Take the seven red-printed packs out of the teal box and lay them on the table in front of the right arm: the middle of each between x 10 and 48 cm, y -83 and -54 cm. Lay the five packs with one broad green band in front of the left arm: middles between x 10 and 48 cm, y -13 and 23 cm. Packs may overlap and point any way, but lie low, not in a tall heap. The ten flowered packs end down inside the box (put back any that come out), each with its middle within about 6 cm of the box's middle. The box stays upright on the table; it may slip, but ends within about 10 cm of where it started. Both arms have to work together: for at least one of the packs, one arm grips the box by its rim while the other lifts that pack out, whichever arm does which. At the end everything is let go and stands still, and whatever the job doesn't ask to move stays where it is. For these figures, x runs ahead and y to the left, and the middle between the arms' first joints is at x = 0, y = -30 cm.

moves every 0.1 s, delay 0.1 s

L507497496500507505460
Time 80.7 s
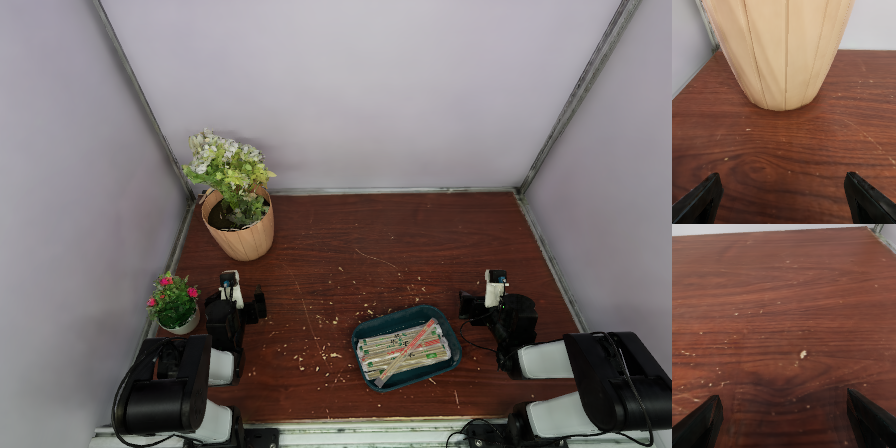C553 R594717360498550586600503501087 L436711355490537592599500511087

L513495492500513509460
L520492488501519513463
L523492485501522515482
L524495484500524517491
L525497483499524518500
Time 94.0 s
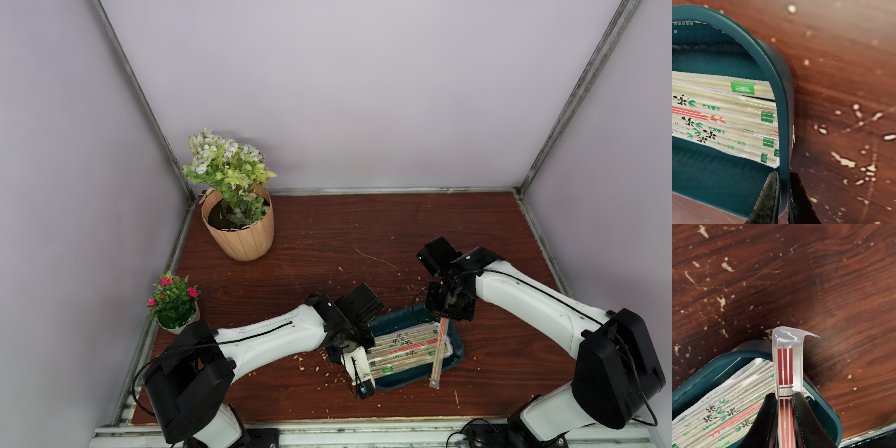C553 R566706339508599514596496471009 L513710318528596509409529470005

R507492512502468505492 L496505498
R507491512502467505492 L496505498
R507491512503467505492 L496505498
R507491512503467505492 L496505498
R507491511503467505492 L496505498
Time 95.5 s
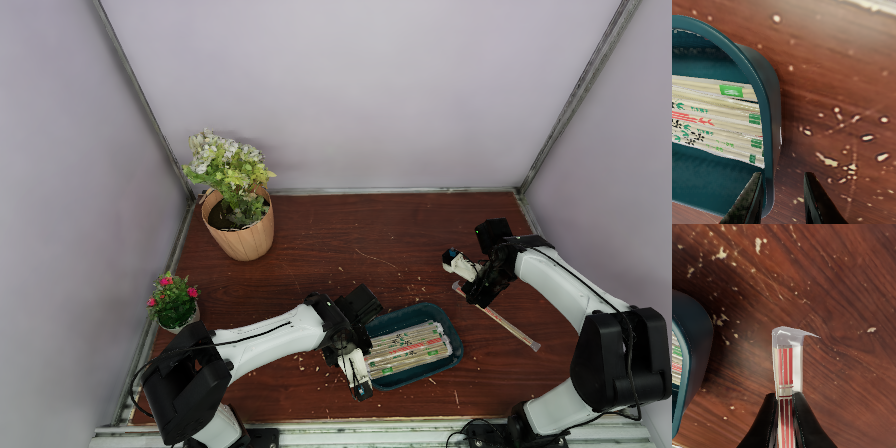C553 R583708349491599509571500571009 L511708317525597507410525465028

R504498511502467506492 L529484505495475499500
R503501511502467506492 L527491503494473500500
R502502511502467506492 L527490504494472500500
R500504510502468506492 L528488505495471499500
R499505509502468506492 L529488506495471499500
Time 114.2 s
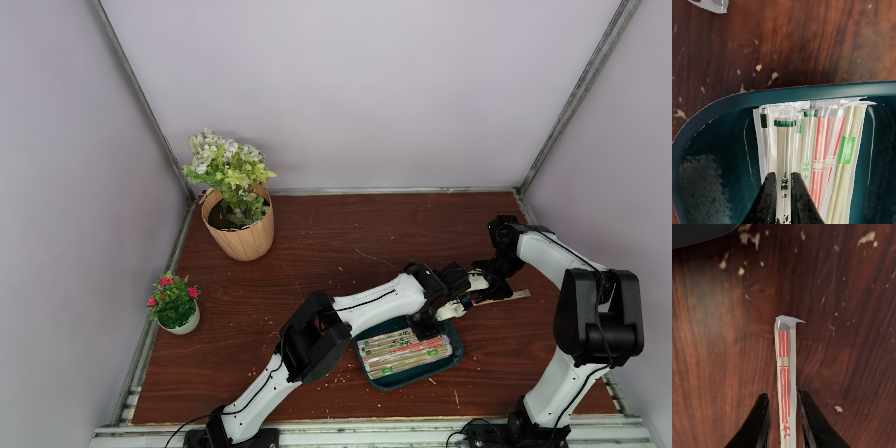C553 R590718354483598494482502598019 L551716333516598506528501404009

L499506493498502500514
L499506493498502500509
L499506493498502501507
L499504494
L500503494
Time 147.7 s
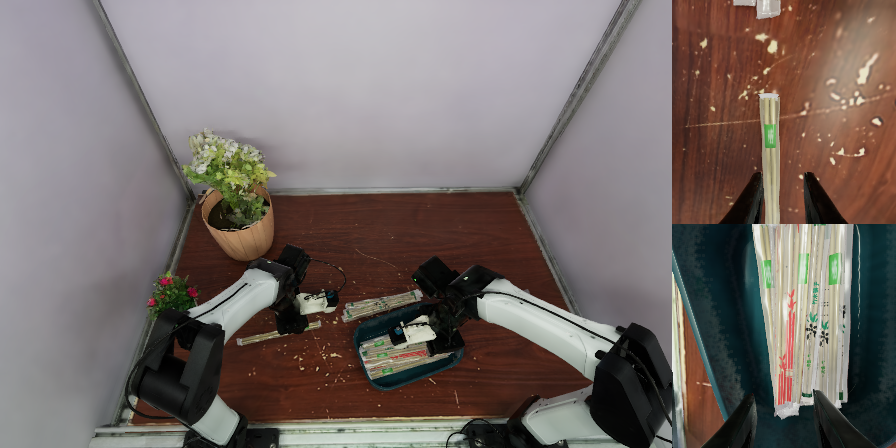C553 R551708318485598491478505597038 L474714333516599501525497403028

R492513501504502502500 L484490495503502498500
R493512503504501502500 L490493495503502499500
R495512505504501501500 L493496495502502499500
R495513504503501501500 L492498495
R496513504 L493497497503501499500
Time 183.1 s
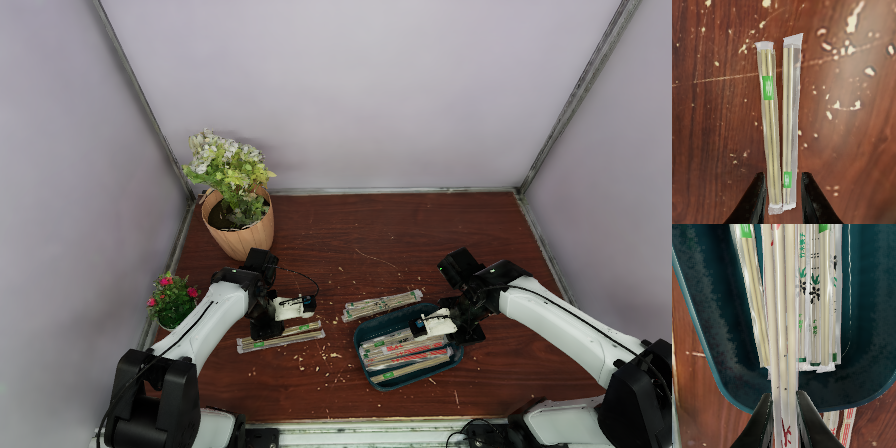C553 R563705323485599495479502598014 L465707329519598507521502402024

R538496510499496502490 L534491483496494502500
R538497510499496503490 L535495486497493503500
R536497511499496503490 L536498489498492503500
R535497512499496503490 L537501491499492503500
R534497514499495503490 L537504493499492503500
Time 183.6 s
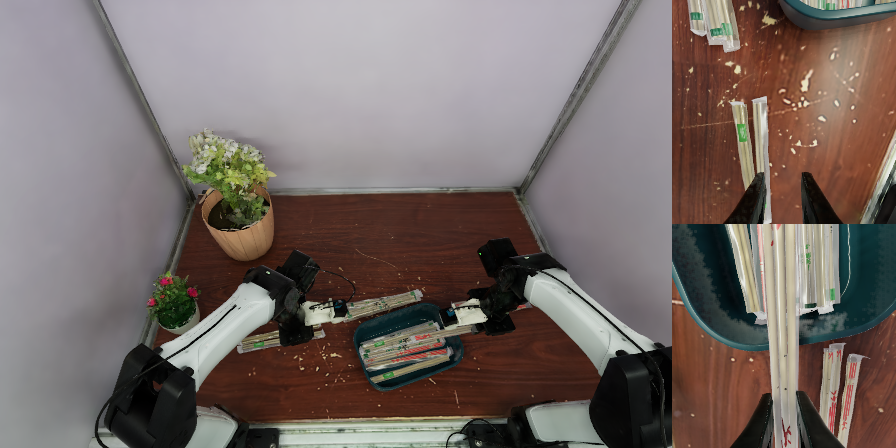C553 R580706328486599495482502598014 L482703323519598503521499402024

R535495517500495503490 L538503495500492502500
R535494517500496503490 L540502497501492501500
R536495517500496503490 L541501498502492501500
R536498516500496503490 L541501498502493501500
R536501515500496503490 L542502498502493501500
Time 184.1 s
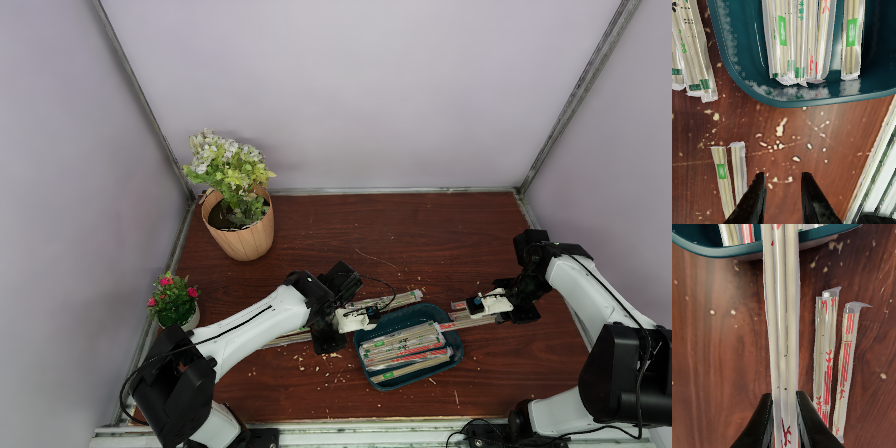C553 R596706335485599495483502598014 L499703319518598501523497403024

R533509514500497503490 L541503497502493501500
R531515514500497502490 L541503497502493502500
R526523514501497502490 L541503497502494502500
R524528515502498502490 L542502497502494501500
R519533513503498501490 L540503496501494502500
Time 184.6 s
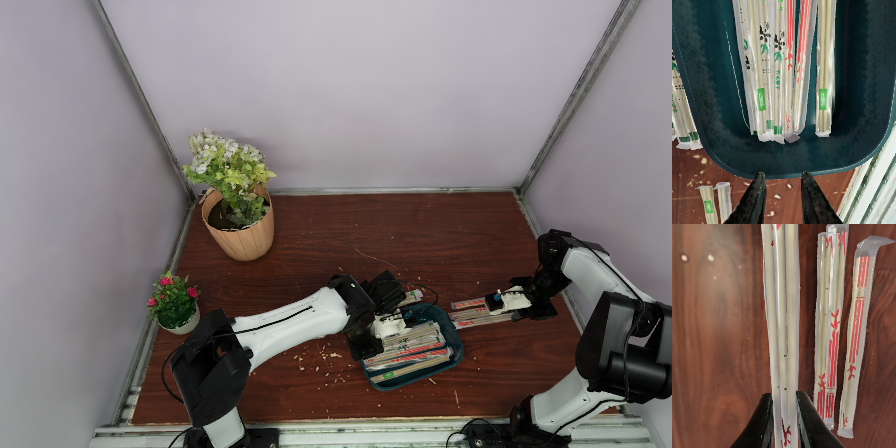C553 R608713339484598493483505598014 L517703317518598502526498403024

R514538509 L539504495501494502500
R509531505 L539505494501495503500
R507520506 L537506493501495503500
R507508506502498501490 L536510493501495504500
R506503504 L534515494501495504500
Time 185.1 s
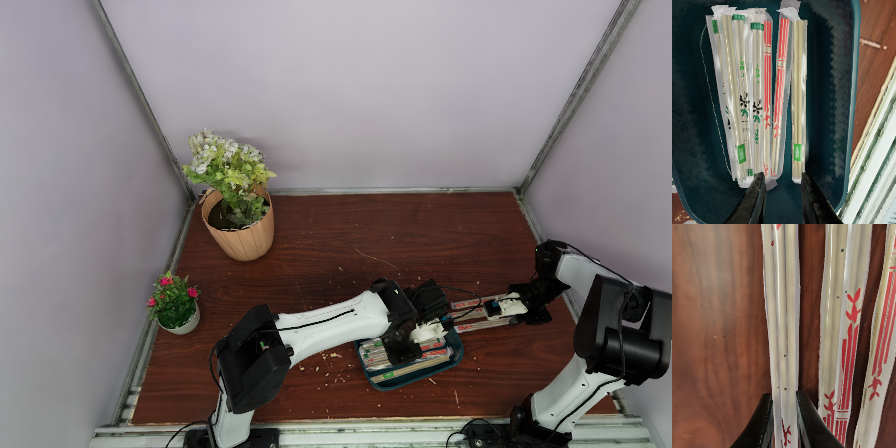C553 R612725342484599494483503598014 L536702314519598503528497404024

R504502500500498502514 L523526497501495504500
R504502499499498502510 L511532499501496504500
R504502499499498502508 L503533501502496504500
R503502498 L500526503502497503500
R503495499 L499526502502498502500
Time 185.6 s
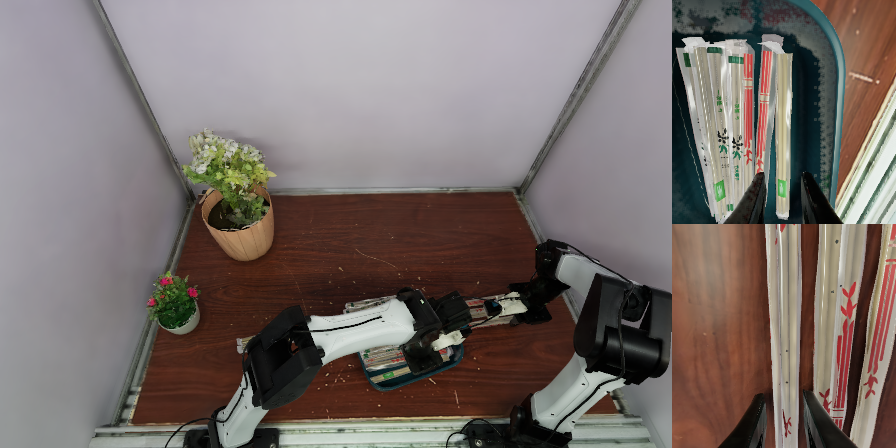C553 R612725342484599495483503598024 L545709312518598502531497405024

R502488500 L498526502502499502500
R501484500 L497526501502499503500
R500484499 L498524502502499503500
R500484498 L498523502502499503500
R500483498 L497523501502499503500
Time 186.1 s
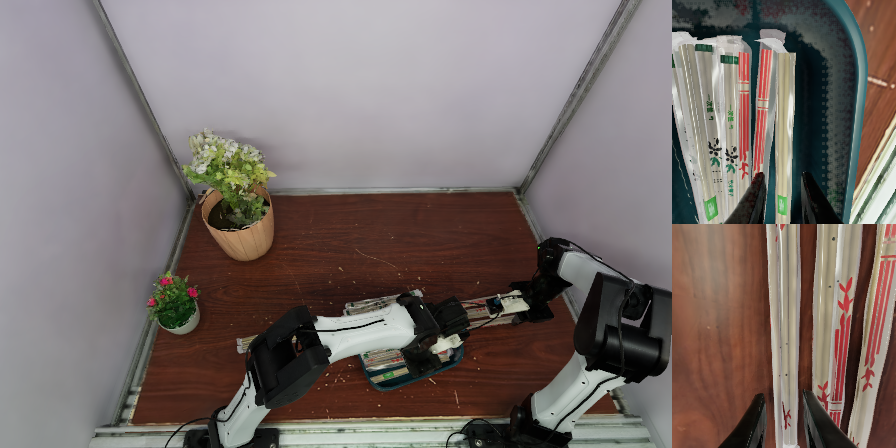C553 R613724343484598493482504598024 L546713313518598503531497405024

R500481499 L496523501502499503500
R501480499 L496523501502499503500
R501482500 L496520501501499503500
R501485500503499501500 L496518501501499503500
R501488499 L495515501501499503500
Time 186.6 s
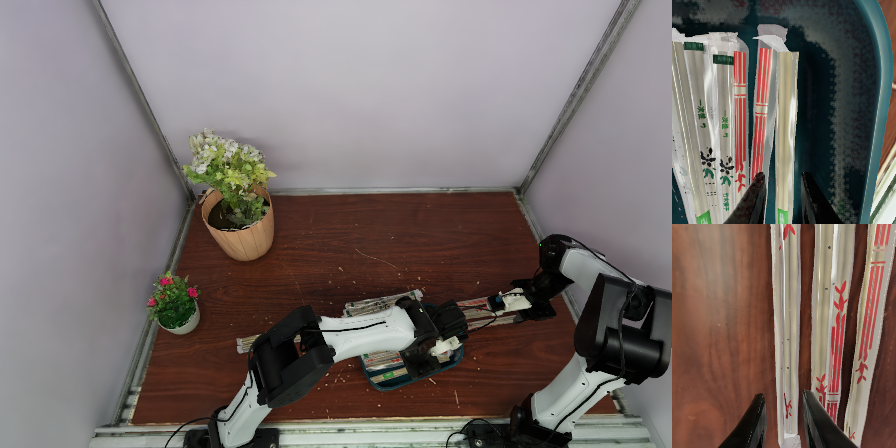C553 R613721342484598492482505598024 L546717313519598503532497405024

R501489500 L495514501502499503500
R501490501503499501500 L494514500502499504500
R500494501 L494514500501499504500
R499498501 L495512500501499503500
L497508500
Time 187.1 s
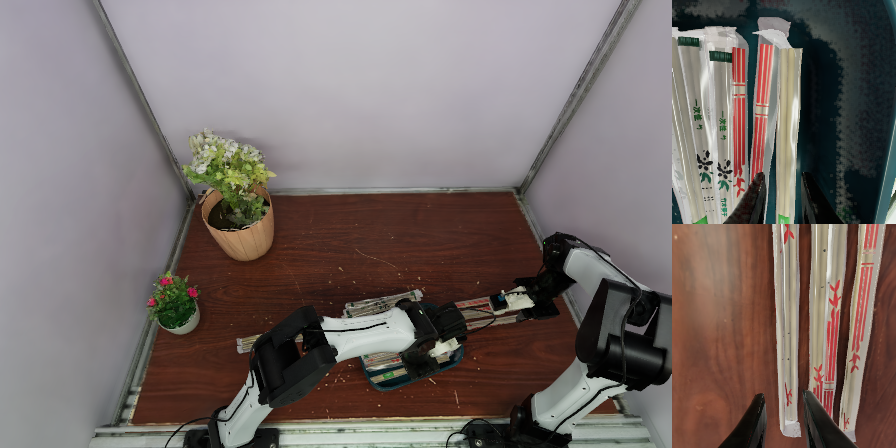C553 R613718342484599494483503598024 L545719313517598504532498405024

L498503500
hold
hold
hold
hold
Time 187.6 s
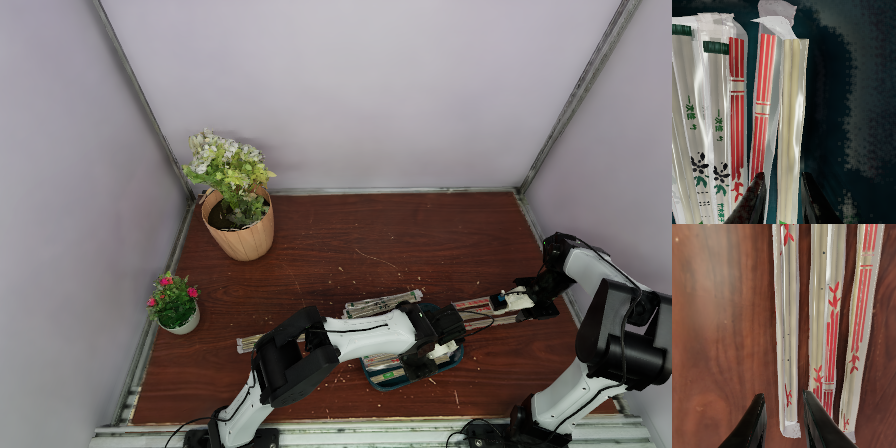C553 R613718342484598494483503598024 L545721313516599504533499405024

R500501500500500500500 L500499500500500500506
L500499500500500500506
hold
hold
hold
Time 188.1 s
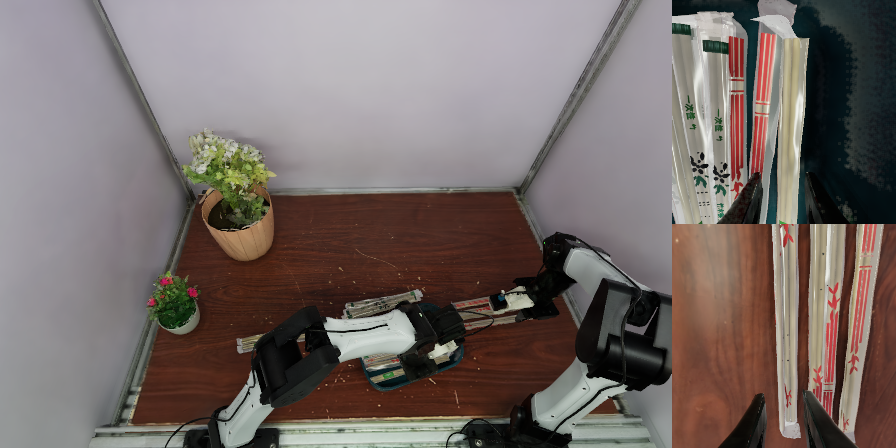C553 R613718342483598494483503598024 L545721313516599504533499405029

hold
L500501500500501500490
L500503500500502500490
L500505500500502500494
L500507500
L500509500
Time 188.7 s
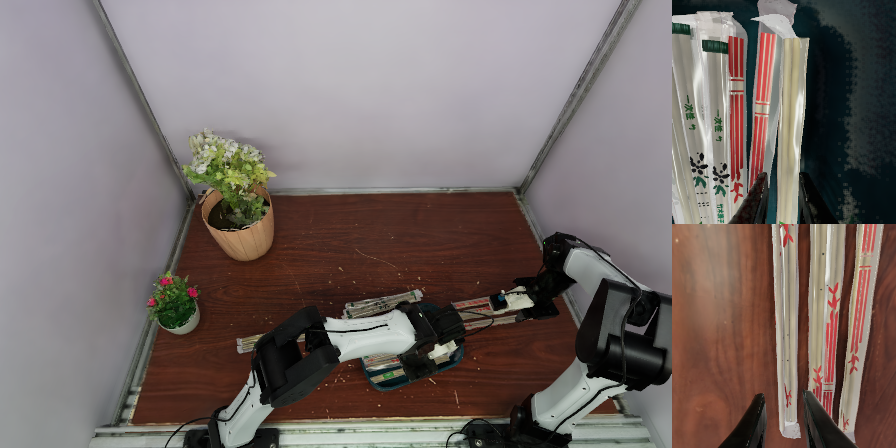C553 R613718342483598494483503598024 L544721313516599504533499405020

L500510500
L501511500
L501511500
L501509500
L500507500
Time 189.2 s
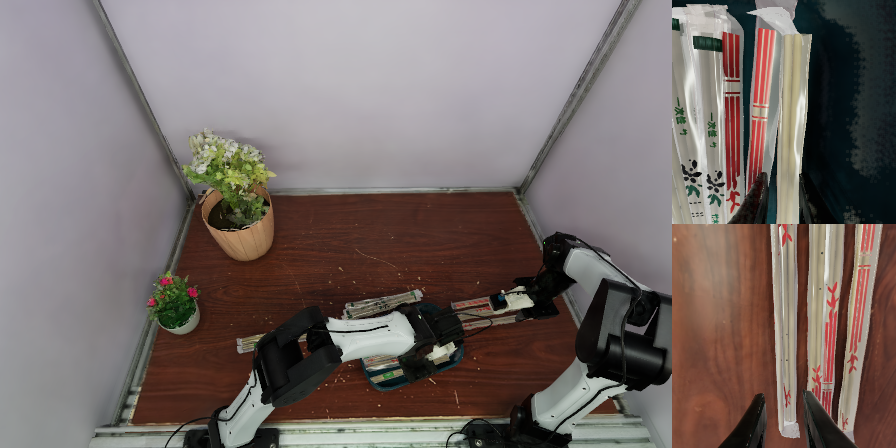C553 R613718342483598495483502598024 L545723313516599505533499405020

L500505500
L500505500
L500505500
L500505500
L500504500
L499503500
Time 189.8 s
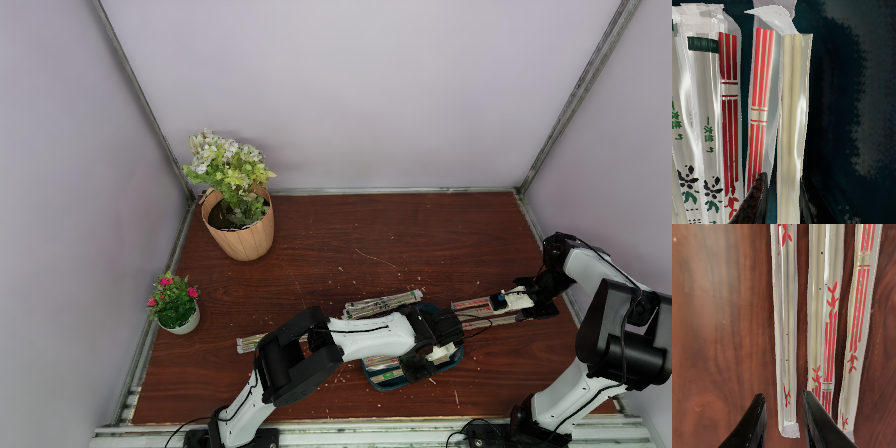C553 R613718342483598495483502598024 L545724313516599505532499405020

hold
hold
hold
L500500500500500500480
L500500500500500500480
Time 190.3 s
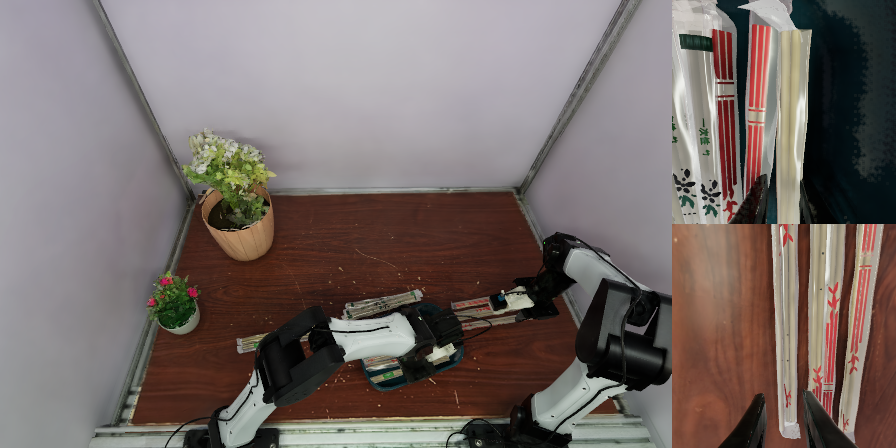C553 R613718342483598494483503598024 L545725313516599505531499405014

L500500500500500500492
L499500500500500500493
L500500500500500500493
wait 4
L499489500
L500477500
L499466500
L501455500
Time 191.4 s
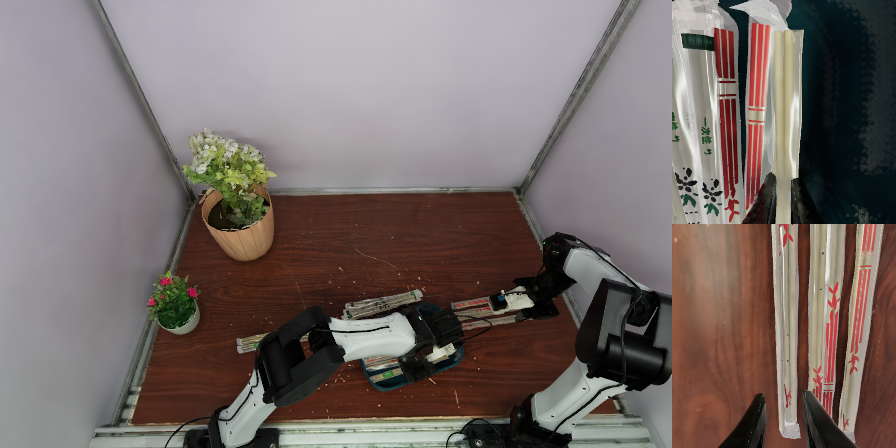C553 R613718342483598494483503598024 L544724313515599504531500405009

L504448501
L504443501501500497493
L503440501501500497493
L500440500501500497493
L484454501
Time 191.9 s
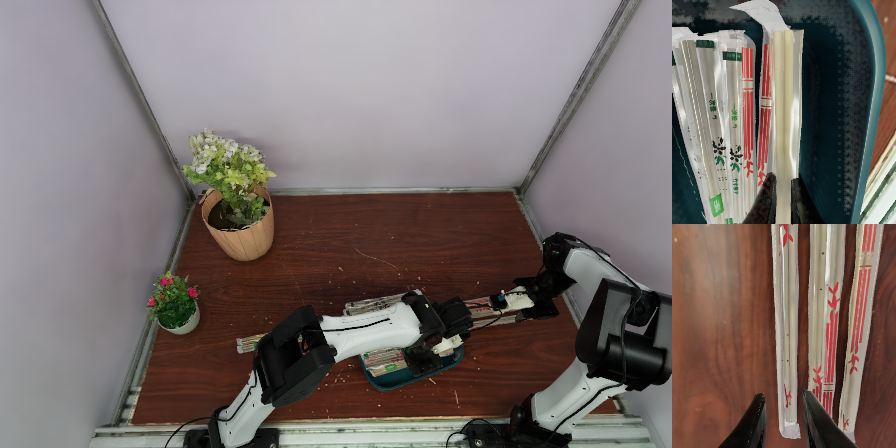C553 R613718342483598494483503598024 L545712313513599504531499405009

L469466503
L458476504
L456482508
L460484510501501496493
L464485509501502495493
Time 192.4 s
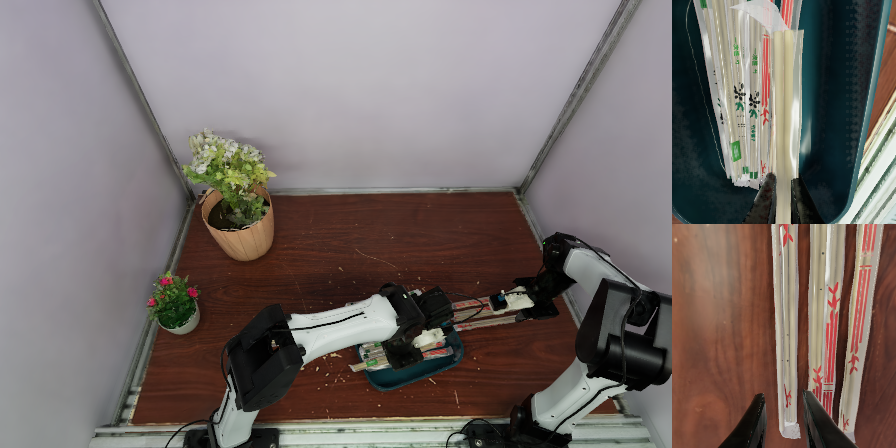C553 R613718342483598494483503598024 L531706314511599503531500405009

L466484509502503494493
L467484509502503494493
L467485509502503494493
L466486509501503494493
R499486500 L466487508501504494493
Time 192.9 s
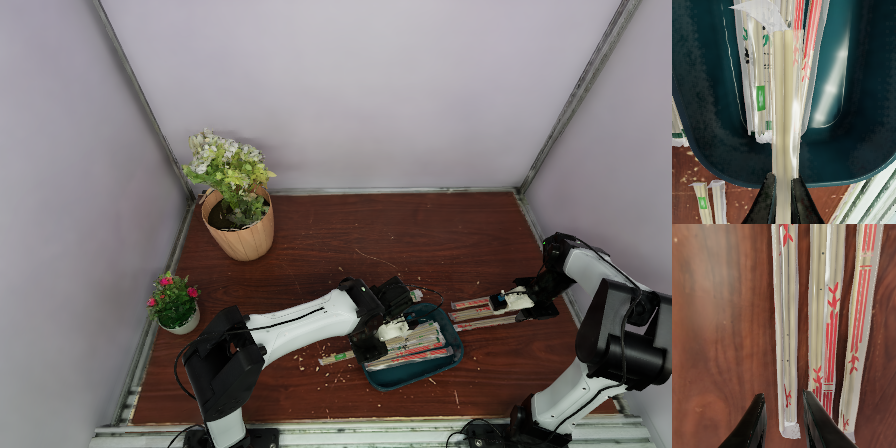C553 R613718342483598494483503598024 L514706317511599503531500405009

R498472500 L465487508501504495493
R490463497 L466488507502504495493
R483457496 L465489507502504495493
R470465489 L464490506501504495493
R462475485 L464490506501504495493
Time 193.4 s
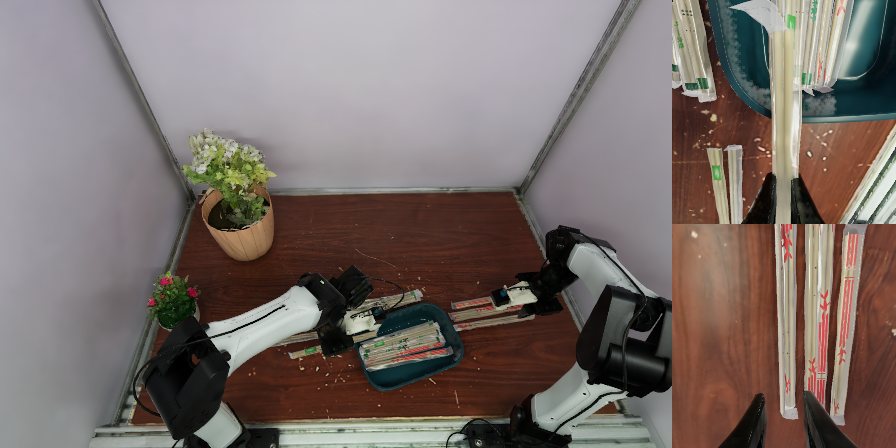C553 R610710342484599495482502598024 L497705320512599503530499405009

R458485483 L465490506501505496493
R458493481498502501500 L464490505501505496493
R458496482499503501500 L463491504501505496493
R458496484500503501500 L462492502500505497493
R458495486501504501500 L463494501500506497493
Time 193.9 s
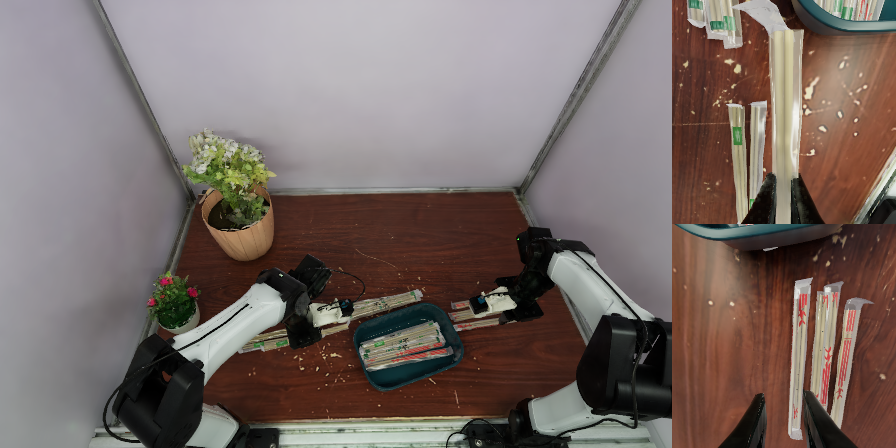C553 R595707335485599493478504598024 L481705324514599504530500405009

R459494489502504501500 L464496501500506497493
R459495490502505501500 L469506501500506497493
R458495489502505502500 L475514500501506497493
R458496489502505502500 L488524499501507496493
R458496490503505502500 L498529501503506496493
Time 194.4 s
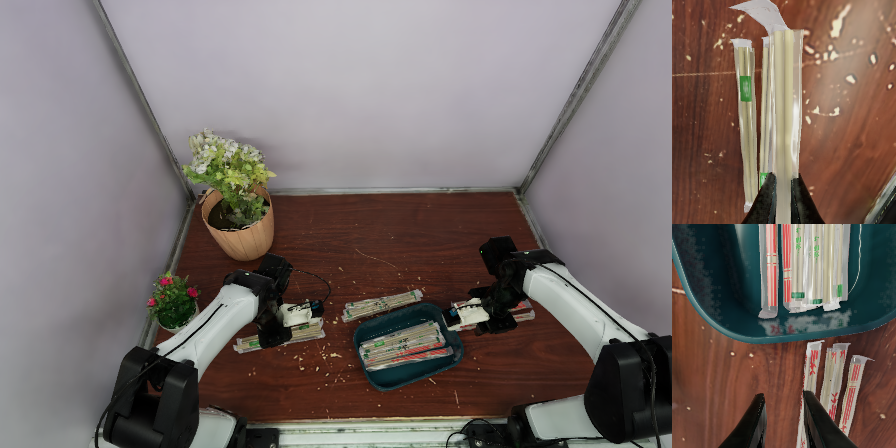C553 R579706328486599492477505597024 L465710324513599501528497404009

R457495490503506502500 L505532505504505495493
R457495490503506502500 L506535507504503496493
R457495491502506502500 L507525509504501496493
R458496491502506502500 L507513511504500495493
R460503492502506502500 L507501512505500495493
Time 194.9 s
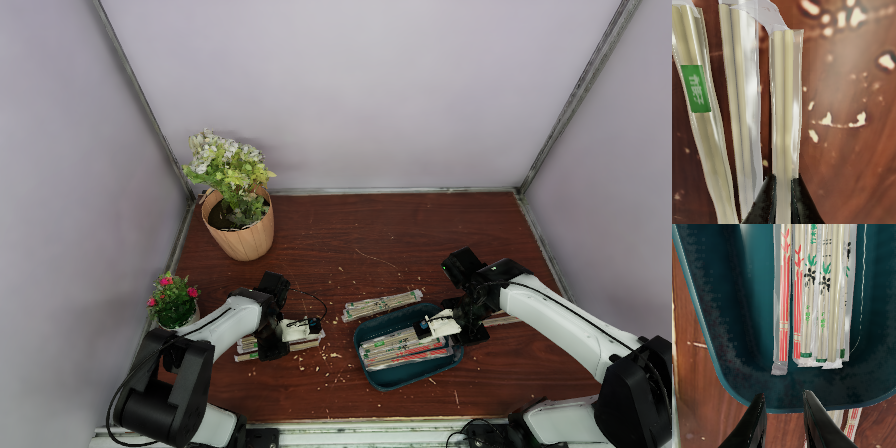C553 R563706321487599492476505597024 L464724322513599499523496403008

R462509494503506502500 L505498508504500496493
R473521498502506502500 L504497503502500497514
R483527502502506502500 L504497501500500497510
R489526506502505502500 L503497501500499497508
R489520508504503503500 L503491500
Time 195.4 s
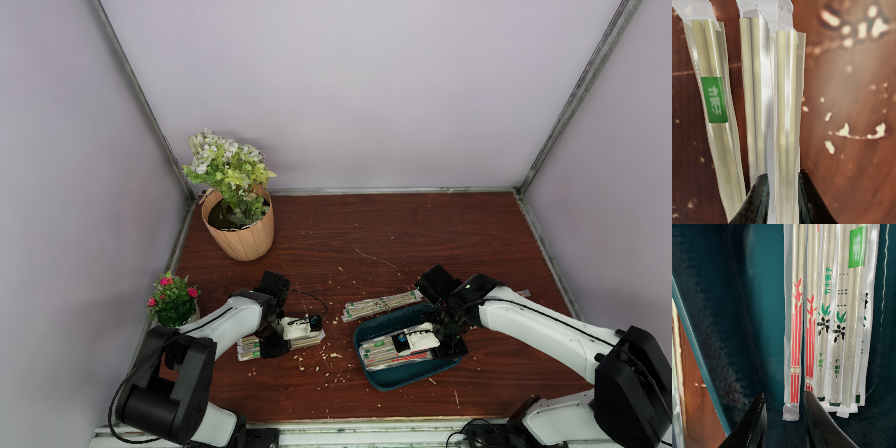C553 R554713316487599491479506598024 L465725325515599503523499403019

R489515509504502503500 L503486500
R490512508504501503500 L503483501
R491510507503501502500 L503480503
R492509506503500502500 L503479505
R493508505503500502500 L503480504
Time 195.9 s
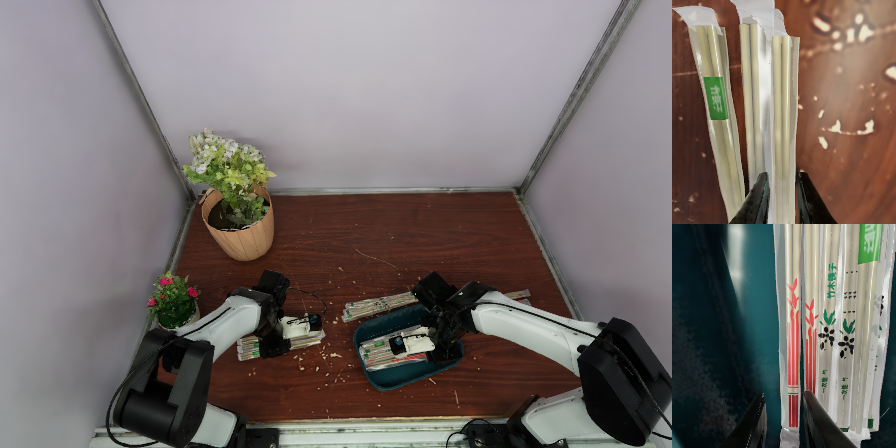C553 R553719317486599492480505598024 L465723324516599502523498403019

R493508504503500502500 L502481503
R493508504 L502481503
R493506504 L502484503
R494503504 L503486503
R494501504 L502489503
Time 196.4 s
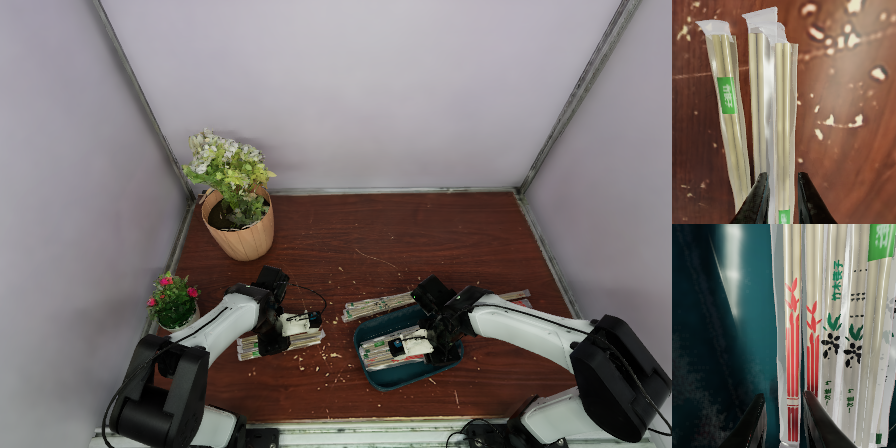C553 R553722317485599493480504598024 L465720324516599502523498403019

R494500504 L503489504
R495500503 L503489505
R495500503 L503489505
R496500502 L503491504
R497500502 L502495502
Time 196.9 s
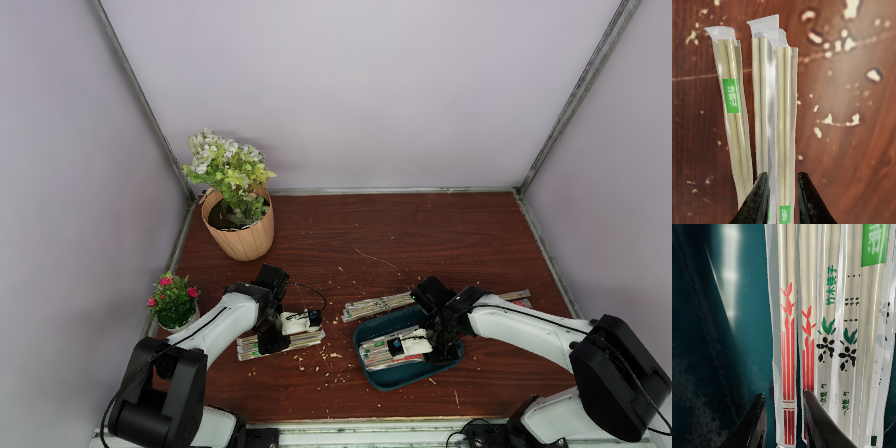C553 R552722318484599494480502598024 L466718325517599503523499403019

R498500501
hold
hold
hold
hold
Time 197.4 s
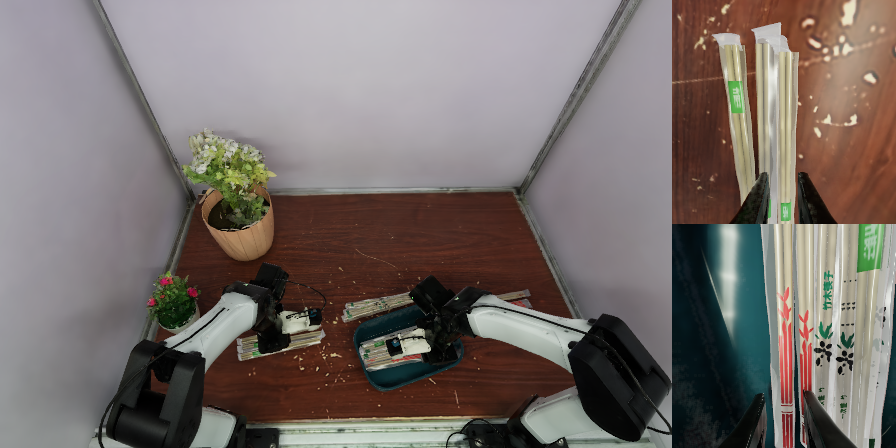C553 R551722318484599495480502598024 L466717325517598503524499403019

R500502500500498500491
R500504500500496500491
R500507500500496500495
R500508500500497500500
R501509499
R501509499
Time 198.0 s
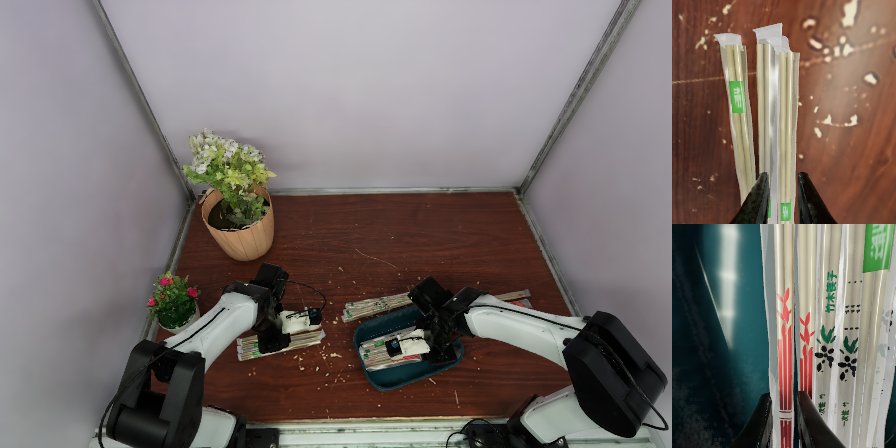C553 R551724318484599495479502598015 L466717325517598503524499403019

R500506500
R500504500
hold
hold
R501501499
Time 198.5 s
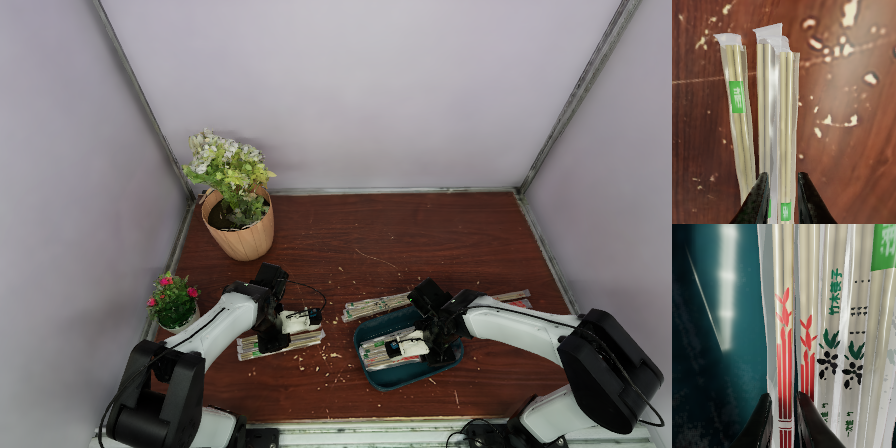C553 R551726318484599495479502598015 L466717325517598503524499403019

R501501499
R501501499
R501501499
hold
hold
